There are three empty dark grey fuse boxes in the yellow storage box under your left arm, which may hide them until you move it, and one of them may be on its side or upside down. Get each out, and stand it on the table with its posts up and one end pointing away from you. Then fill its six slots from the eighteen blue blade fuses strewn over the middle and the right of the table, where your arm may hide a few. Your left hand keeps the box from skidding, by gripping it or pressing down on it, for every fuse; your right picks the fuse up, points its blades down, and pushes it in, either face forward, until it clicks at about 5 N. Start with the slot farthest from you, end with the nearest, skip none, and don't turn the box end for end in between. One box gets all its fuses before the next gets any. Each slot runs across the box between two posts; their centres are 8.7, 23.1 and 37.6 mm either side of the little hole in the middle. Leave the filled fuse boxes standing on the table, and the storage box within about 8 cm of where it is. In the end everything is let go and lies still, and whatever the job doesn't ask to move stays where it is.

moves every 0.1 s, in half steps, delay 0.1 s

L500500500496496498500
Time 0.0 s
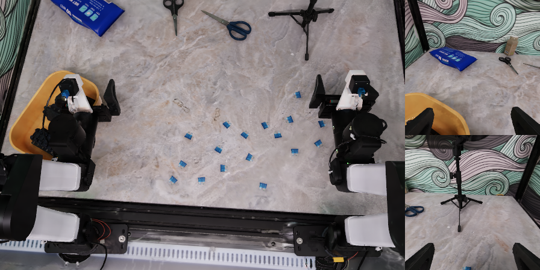C572 R581680348506510599600497494089 L428684348503515599600493498090

L498500500494494497500
L492498497485486491500
L490496497477478488500
L481500492468470485500
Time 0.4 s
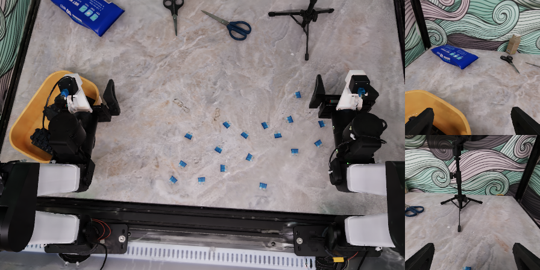C572 R581680348506510599600497494089 L428683348500518598600492501090

L471514487460466482500
L457534476450462481494
L452542467446460481494
L450540461446460481487
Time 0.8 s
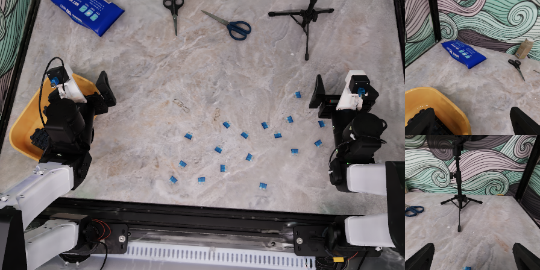C572 R581680348506510599600497494089 L425678348489530595597484516086

L445534455446460481490
L441530452446460479484
L437526448448460481489
L438524444450460481484
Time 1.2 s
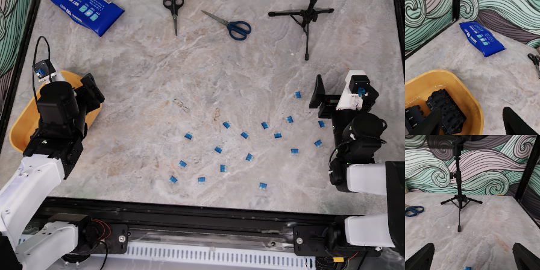C572 R581680348506510599600497494089 L418679345478551583591480536067

L442522441450462481490
L446520443450462481489
L450520445450464481494
L467524451460474486500
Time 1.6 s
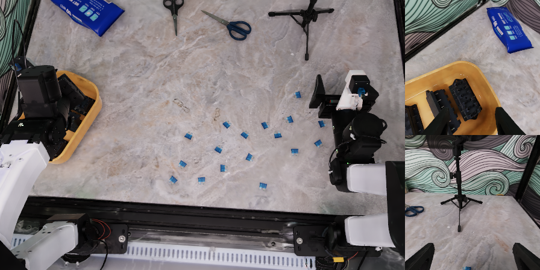C572 R581680348506510599600497494089 L409678341470568567581481556051

L473524452462474486500
L478522456464476485500
L476514464468476485500
L479510466469476487500
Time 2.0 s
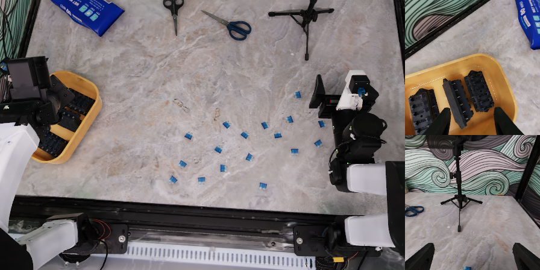C572 R581680348506510599600497494089 L404680337467579551572486568050

L485510465468478485500
L487510467468478485500
L489512467475482488500
L490512465471478487500
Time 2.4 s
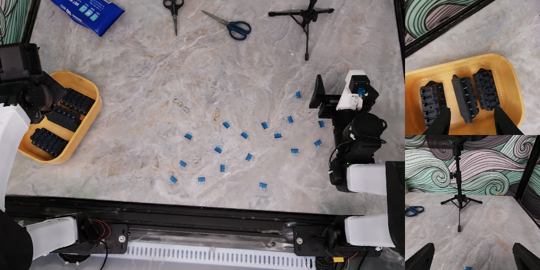C572 R581680348506510599600497494089 L401680335468586539564490576050

L493514467466474485500
L493510473469476487500
L497510470473480489500
L501510466479486492500
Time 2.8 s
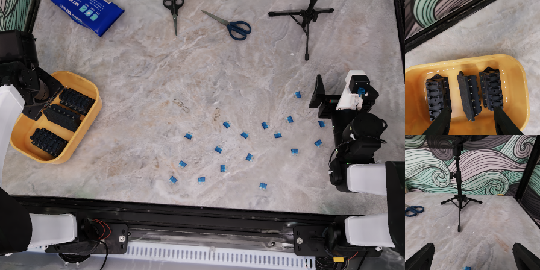C572 R581680348506510599600497494089 L399680335469591526556495583050

L501506470485490493500
L502504476487492495500
L500504480490494497500
L500502482492494497500
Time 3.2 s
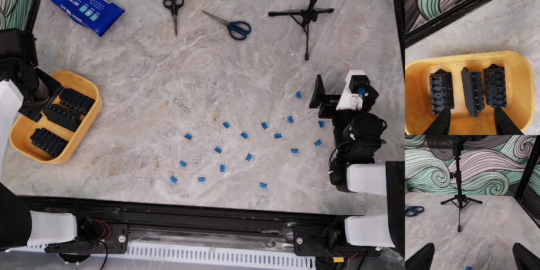C572 R581680348506510599600497494089 L400681333470593522553497585050

L501504486494496499500
L499502490
L500500496
hold
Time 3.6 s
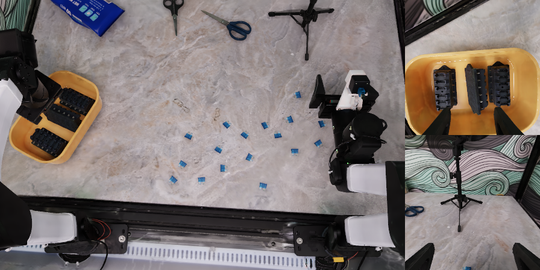C572 R581680348506510599600497494089 L400681331471594518551499586050

hold
hold
R487500495
R475500488
R449504477492502503500
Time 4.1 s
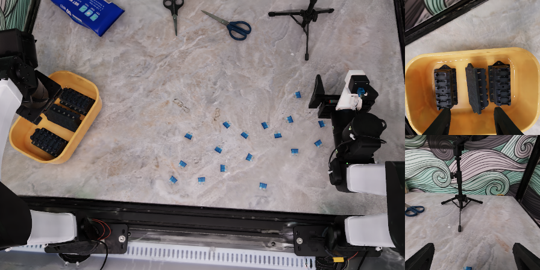C572 R580680348505510599600497495089 L400681331471594518551499586050

R438506466488508505500
R448502467488512505500
R456518464479520508488
R462536462467526509488
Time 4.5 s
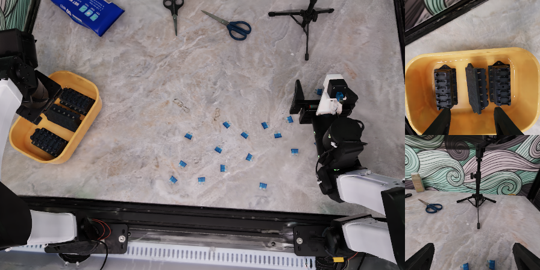C572 R566678343501513599600498499087 L400681331471594518551499586050

R460534464465528510493
R458530466465528510487
R462536464463532508487
R460542458462530506493
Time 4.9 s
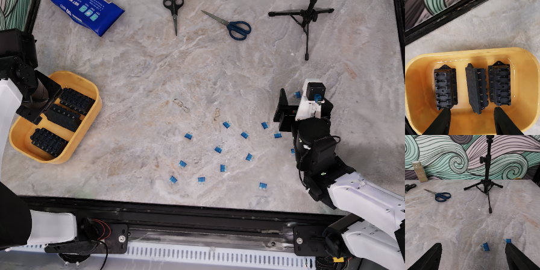C572 R555681338505528596600502494069 L400681331471594518551499586050

R457540454464530506487
R459542454464532506487
R459546452464532504493
R484534463474528501500
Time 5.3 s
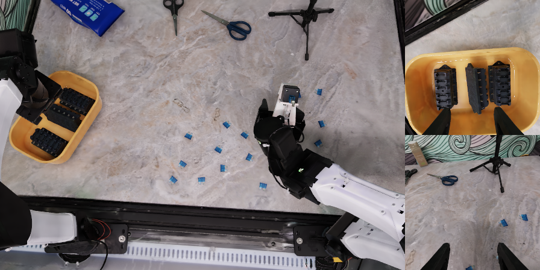C572 R541685333510544589599506487053 L400681331471594518551499586050

R486532461476526500489
R478532460474526501489
R456530458472526503494
R470522465480520502500
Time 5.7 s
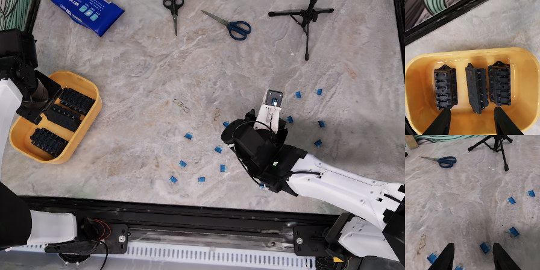C572 R533690328515557581597506478043 L400681331471594518551499586050

R478526462478522500494
R474532458472522501494
R454534458468520503500
R445538451464520506500
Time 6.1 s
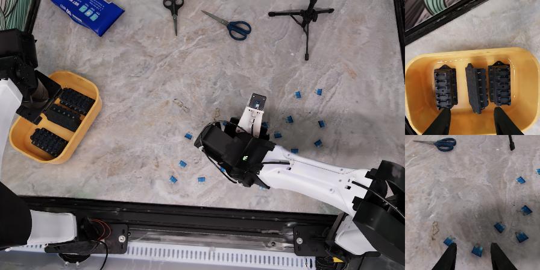C572 R524693323519566573595506469038 L400681331471594518551499586050

R455542448460522506500
R467540453464520502500
R475540454464520502500
R484536457466518499500
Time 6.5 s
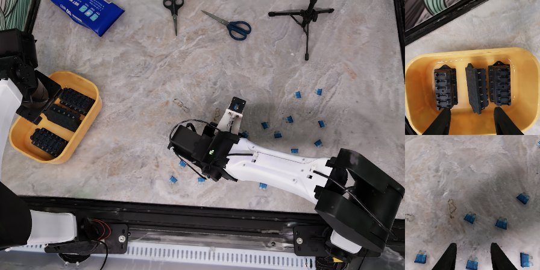C572 R512699319519578560592508461038 L400681331471594518551499586050

R486532463468516499500
R491526467472512499500
R497524470474510499500
R501522474476510496500
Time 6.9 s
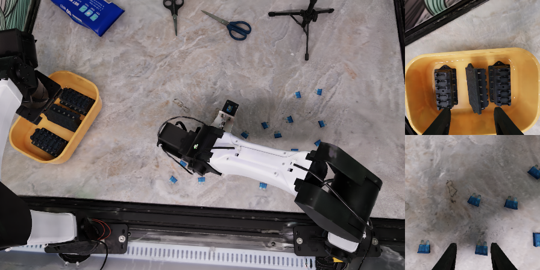C572 R507703315518586547589506454038 L400681331471594518551500586050

R504520478478510496500
R504520481478510496500
R506520481478508496500
R511518485480510496500
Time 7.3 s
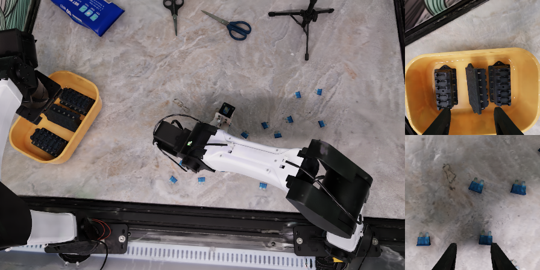C572 R504705312517591538587504451038 L400681331471594518551500586050

R515518488479510494500
R517514490485508493500
R517510492489506491500
R519506492493504491500
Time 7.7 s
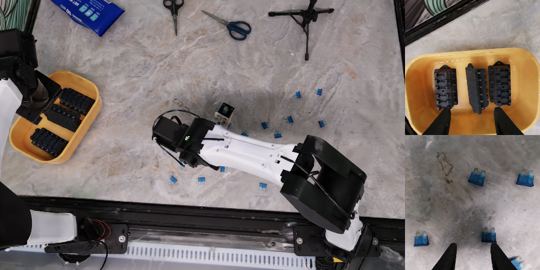C572 R503707311516594531586503449038 L400681331471594518551500586050

R520504494493504491500
R521504494495504490500
R522504496495502490500
R518504496495502490500
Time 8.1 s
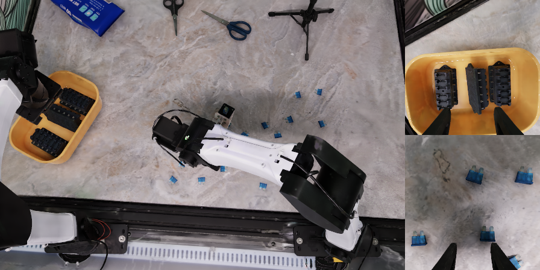C572 R504707311516594530585501448038 L400681331471594518551500586050

R514502499497502492500
R508500499
R504498500
hold
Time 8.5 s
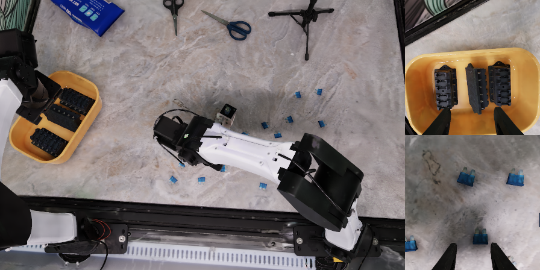C572 R506708310520594528585497447038 L400681331471594518551500586050

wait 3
R500500502
R502502502
R506506501
R510508499
R512512499
R514514499502500502500
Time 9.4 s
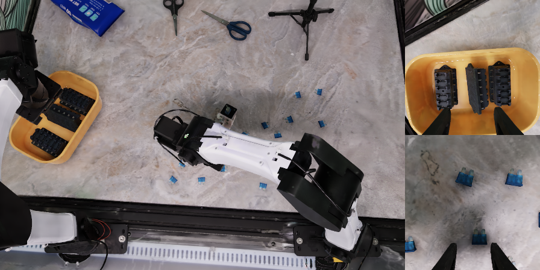C572 R506708310521594527585497447038 L400681331471594518551500586050

R508510501
R504506502
R502502504
R502502504
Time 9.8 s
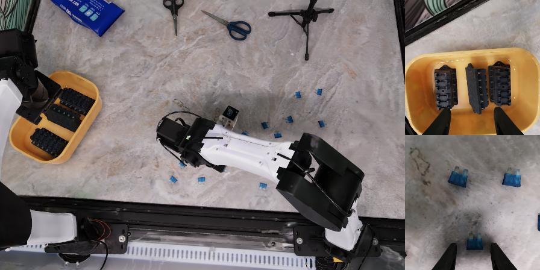C572 R507710310521594527585496447038 L400681331471594518551500586050

R502502502
R502502502
R502502504
hold
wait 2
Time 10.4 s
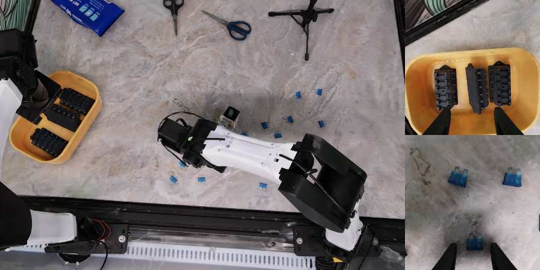C572 R507710310520594528585498447037 L400681331471594518551500586050

hold
hold
hold
hold
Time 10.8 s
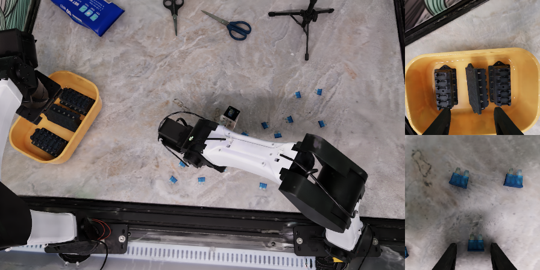C572 R507710310519594528585499447037 L400681331471594518551500586050

hold
hold
R502500498500500498472
R502500498500500498472
R504502496500500498486
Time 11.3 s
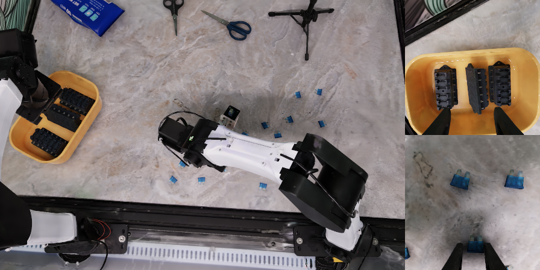C572 R507710311519594529584500446020 L400681331471594518551500586050

R502500496498498498493
R502500496498498498493
R502500496498500498494
R502494496
R502488496
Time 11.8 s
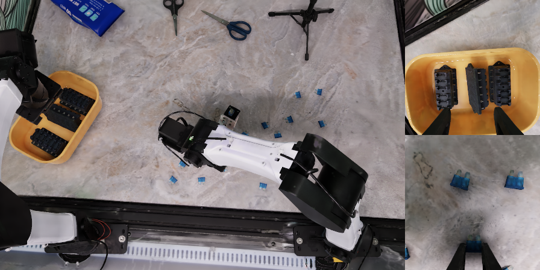C572 R507710311519594529585500447017 L400681331471594518551500586050

R512472495500504498490
R519458492500508500490
R541448490502518504504
R559440488505528508500
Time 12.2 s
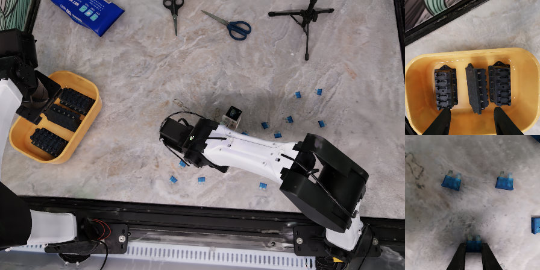C572 R510709309522594527584496446017 L400681331471594518551500586050

R561446486505528508490
R567458483505528508490
R570468481505526508504
R580472478505528508500
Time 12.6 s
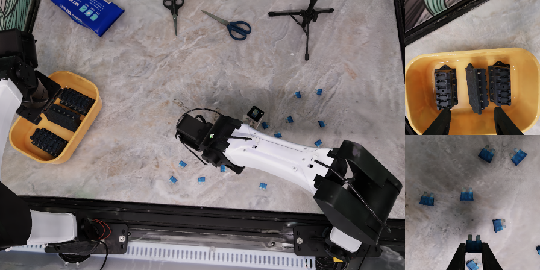C572 R521703307524594526577498436017 L400681331471594518551500586050

R553472487505522508490
R551476487507520509490
R557482484505520508504
R574484481505524508500
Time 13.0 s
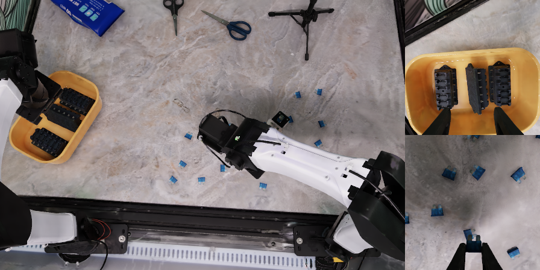C572 R532700304526594524570499429017 L400681331471594518551500586050

R549480491507518509500
R549488489507520509490
R557498484507524509490
R569504483505528508504
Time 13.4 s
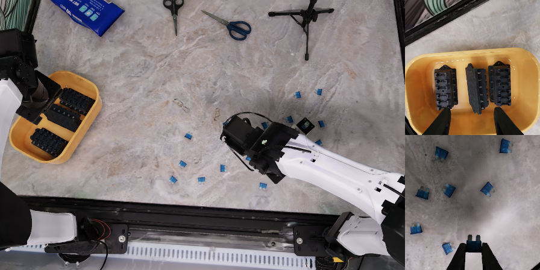C572 R543699301527594523563501422017 L400681331471594518551500586050

R541498492507522509500
R524506498507520509490
R516516498507518509490
R520522498505520508504
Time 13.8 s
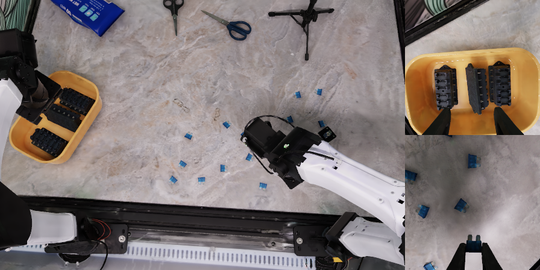C572 R553701298529594520554501416017 L400681331471594518551500586050

R508510503507516509500
R493508511507512509500
R487510511505508508490
R487510509505506506490
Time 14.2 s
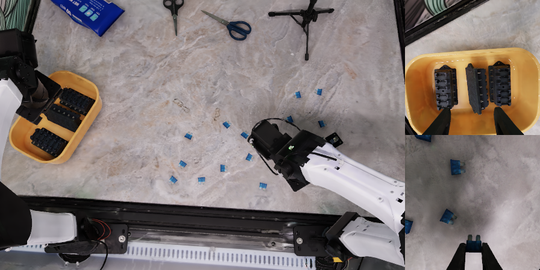C572 R556704297530594518549501413017 L400681331471594518551500586050

R490514505500506504504
R492516505498506502500
R490512505500504504490
R490512505500504504490
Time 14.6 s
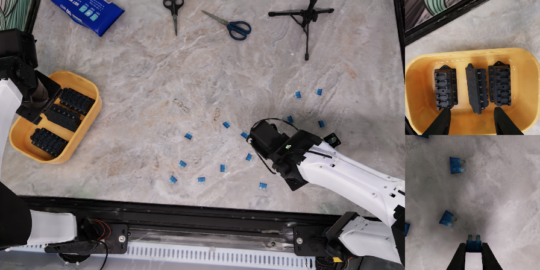C572 R556707298531594517548500412017 L400681331471594518551500586050

R490510505500504504504
R490512505498504502500
R490512503
R490508505498504502490
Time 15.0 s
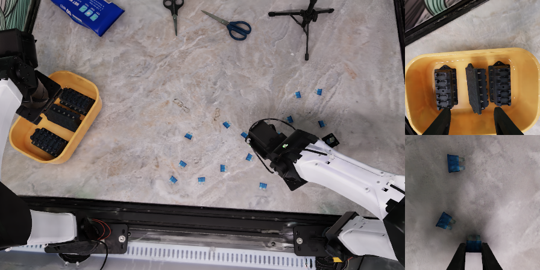C572 R556708298532593516548498412017 L400681331471594518551500586050

R488506505
R488502505500504504504
R488500505503504506500
R489498507503504506500
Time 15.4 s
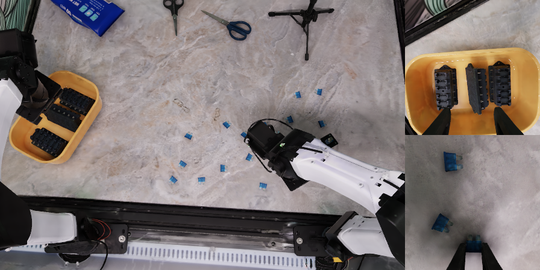C572 R556710297533593514548496412017 L400681331471594518551500586050

R489498507503504506490
R488498505503504506490
R490498505503504506504
R490498505
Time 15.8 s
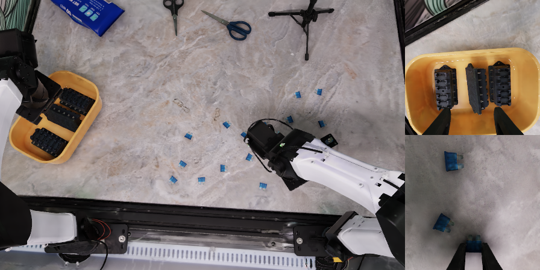C572 R556710298533593515547497412017 L400681331471594518551500586050

R492498503
R494498503500500502490
hold
R500500500500500500504
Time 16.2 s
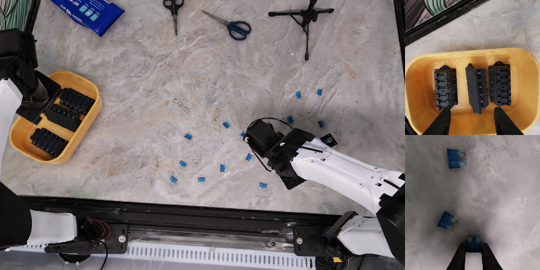C572 R555709298531594515546499411017 L400681331471594518551500586050

hold
R502500498500500498490
R502500498500498498523
R502500498500498498524
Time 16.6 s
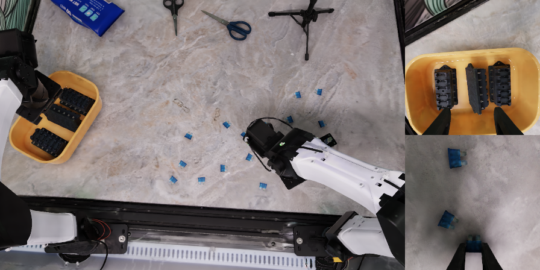C572 R555709298531594515546499411020 L400681331471594518551500586050

R502500498500498498517
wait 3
R504496500
R504490500
R502478500
R500464500
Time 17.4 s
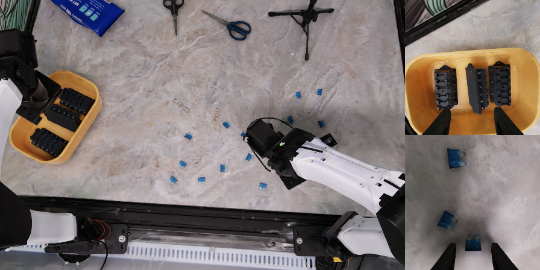C572 R555709298531594515546499411039 L400681331471594518551500586050

R479454516498498502500
R465448528
R445458538495494507500
R439478536489492507500
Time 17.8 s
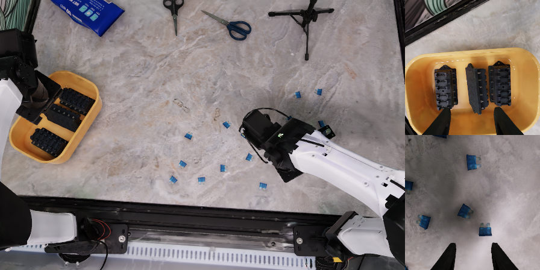C572 R550702303529594517546501411039 L400681331471594518551500586050

R435490533485488510500
R454496519487488507500
R450496521487488509500
R444500526485486510500
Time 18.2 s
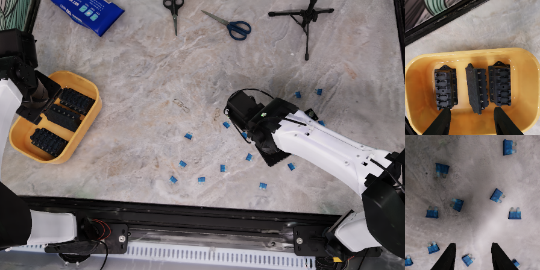C572 R541700310525596514548501413039 L400681331471594518551500586050

R428500539485486512500
R444502528487488509500
R446506525487486511500
R442508526485486512500
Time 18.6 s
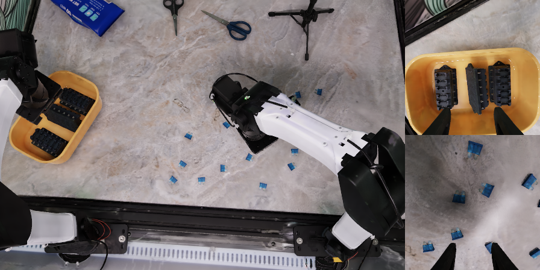C572 R531700316519597511552499415039 L400681331471594518551500586050

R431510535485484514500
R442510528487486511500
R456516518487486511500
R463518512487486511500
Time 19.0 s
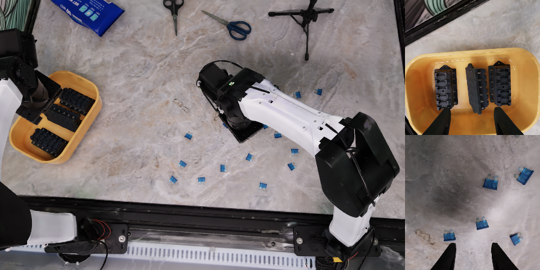C572 R522701322513599508557499418039 L400681331471594518551500586050

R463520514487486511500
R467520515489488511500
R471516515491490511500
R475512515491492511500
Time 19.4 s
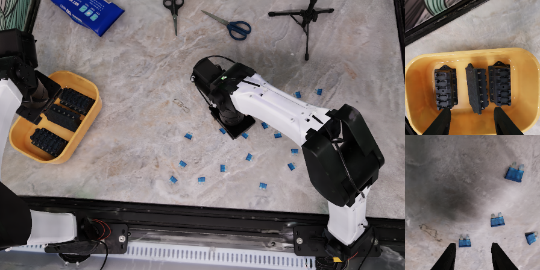C572 R517704324509600504561497421039 L400681331471594518551500586050

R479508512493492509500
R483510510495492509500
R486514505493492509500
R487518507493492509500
